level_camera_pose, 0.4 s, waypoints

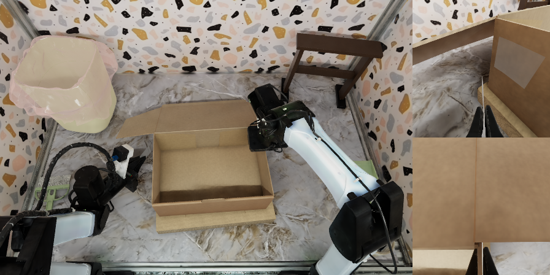R 163 713 372, -1 97 25, 100 -1 7, 4. L -205 759 344, 54 27 79, 83 -1 -56, 2. Camera 850, 0 87 48, 100 0 0
R541678343499597525600499507004 L449690336554527579583499444002

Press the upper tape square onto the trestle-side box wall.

R541678343499597525600499507000 L453692338554527580583499444000
